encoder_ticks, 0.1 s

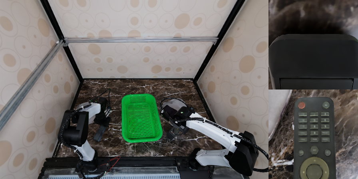R joints 42 73 56 -73 35 93, 209 -245 152, 38 -43 -82, -76 -65 -1, 73. L joints -6 97 52 -47 0 14, 259 275 21, -3 0 -100, -35 -94 1, 47. Camera -129 65 881, 65 -1 -76, -1 -100 1
2531,2884,2685,1215,2448,3105,73,1975,3151,2644,1509,2045,2210,47

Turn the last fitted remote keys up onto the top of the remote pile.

2531,2884,2685,1215,2448,3105,73,1990,3046,2689,1418,2064,2236,3
